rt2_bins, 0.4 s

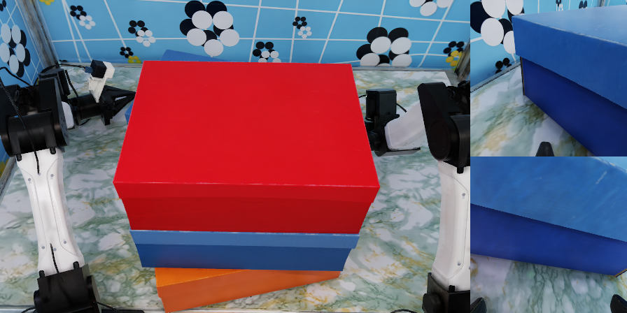R 458 -114 39, 37 86 -36, 91 -25 34, 90. L 566 320 50, 53 -84 -14, -84 -54 3, 0. Camera -262 38 791, 65 2 -76, 2 -100 0

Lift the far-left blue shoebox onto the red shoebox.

0 134 153 126 128 126 128 11 121 108 124 128 126 127 255
